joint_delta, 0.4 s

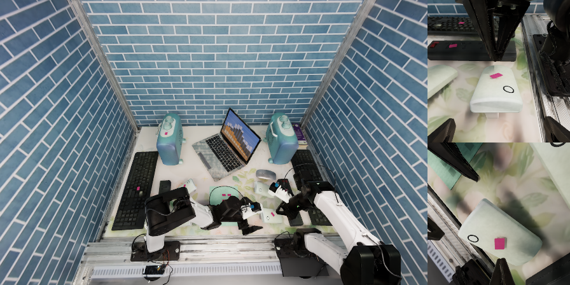R joints 1 58 36 -68 -25 -42, 130 -233 87, 0 43 -90, 68 -67 -31, 0. L joints -69 107 38 44 14 7, 120 -136 68, 7 -91 -42, -100 -8 0, 92. Camera -129 64 884, 64 -1 -77, -2 -100 0

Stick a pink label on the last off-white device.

L493363513177406580497
